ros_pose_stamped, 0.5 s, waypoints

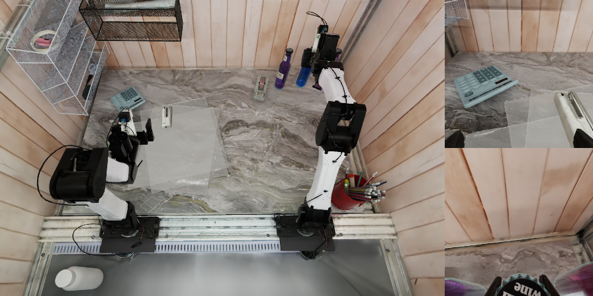R 637 -380 195, 85 -10 -52, -11 -99 0, 30. L 375 311 108, 98 2 -20, 2 -100 0, 95. Camera -165 -12 924, 46 -1 -89, -1 -100 0
right_pose: {position: {x: 0.6368, y: -0.3804, z: 0.1952}, orientation: {x: 0.870, y: -0.048, z: 0.490, w: 0.028}}
right_gripper: {position: 0.0302}
left_pose: {position: {x: 0.3752, y: 0.3111, z: 0.1081}, orientation: {x: -0.774, y: -0.007, z: -0.633, w: 0.005}}
left_gripper: {position: 0.0948}

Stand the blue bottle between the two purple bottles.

right_pose: {position: {x: 0.6378, y: -0.3837, z: 0.1656}, orientation: {x: 0.880, y: -0.053, z: 0.471, w: 0.028}}
right_gripper: {position: 0.0000}
left_pose: {position: {x: 0.3752, y: 0.3111, z: 0.1082}, orientation: {x: -0.774, y: -0.008, z: -0.633, w: 0.005}}
